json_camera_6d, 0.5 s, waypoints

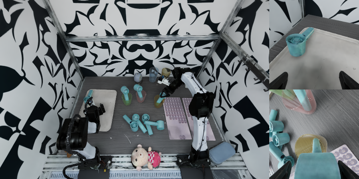R 224 35 938, -53 58 62, 53 -35 77, 79. L -310 133 941, -30 -41 86, 94 -30 19, 90. Camera 887, 0 -62 -78
{"right": {"position": [0.224, 0.035, 0.938], "rotation": [-0.669, -0.734, 0.118, 0.525, -0.355, 0.773], "gripper": 0.079}, "left": {"position": [-0.310, 0.133, 0.941], "rotation": [-0.177, -0.861, -0.477, 0.937, -0.296, 0.187], "gripper": 0.090}}

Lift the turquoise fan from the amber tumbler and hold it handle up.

{"right": {"position": [0.226, 0.039, 0.941], "rotation": [-0.660, -0.739, 0.133, 0.541, -0.346, 0.766], "gripper": 0.040}, "left": {"position": [-0.310, 0.133, 0.941], "rotation": [-0.177, -0.861, -0.477, 0.937, -0.296, 0.187], "gripper": 0.090}}
